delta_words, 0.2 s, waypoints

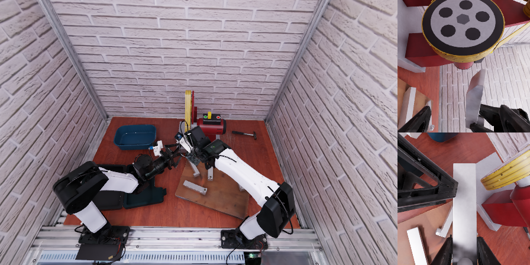R -2 663 448, -23 79 56, 58 -35 73, 27. L -67 689 467, 75 -4 66, 0 -100 -6, 82. Camera 887, 3 76 65, 100 -3 0

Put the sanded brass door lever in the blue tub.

R left 20 down 13 near 8 tipnear 13 ccw 3 tipleft 8 close 27 L left 5 down 5 tipnear 2 ccw 8 tipright 2 close 1
